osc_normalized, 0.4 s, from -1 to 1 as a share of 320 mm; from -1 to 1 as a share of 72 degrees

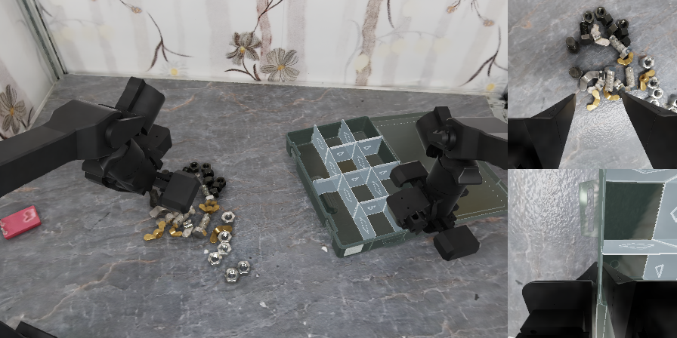R 317 -270 37, 0 0 -100, 93 36 0, 1. L 313 208 102, 29 -9 -95, -31 -95 0, 57. Camera -120 2 701, 64 5 -76, 8 -100 0

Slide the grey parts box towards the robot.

[-0.054, 0.028, 0.002, 0.004, 0.005, -0.012, 1.00, 0.015, 0.010, -0.009, 0.002, 0.006, 0.014, -0.11]
